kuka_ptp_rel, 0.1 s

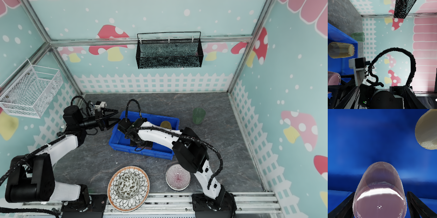R joints 56 120 98 -58 16 60, 282 40 89, 31 -2 -95, -9 -100 -1, 73. L joints 2 81 41 33 74 -81, 333 157 261, 33 -94 -5, -2 -6 100, 62. Camera -129 -76 880, 63 0 -77, -1 -100 -1

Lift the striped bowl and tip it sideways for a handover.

R: PTP_REL {A1 0.05, A2 -0.35, A3 -0.09, A4 0.05, A5 0.04, A6 0.09}
R: GRIP(72.5)
L: GRIP(61.6)
